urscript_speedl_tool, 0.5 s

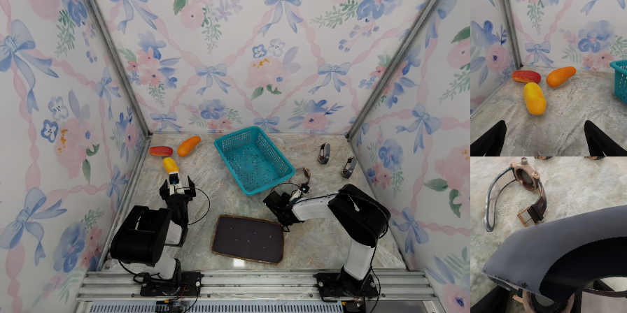R 298 858 443, 51 59 63, 78 0 -63, 86. L -219 743 477, -23 11 97, 97 3 23, 85. Camera 871, 2 77 63, 100 -2 0

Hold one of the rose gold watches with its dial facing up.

speedl(in_tool([0.004, 0.001, 0.001, 0.00, 0.01, 0.01]), a=5) # right
rq_move(79) # right
speedl(in_tool([-0.001, 0.000, 0.000, 0.00, -0.01, 0.00]), a=5) # left
rq_move(81) # left
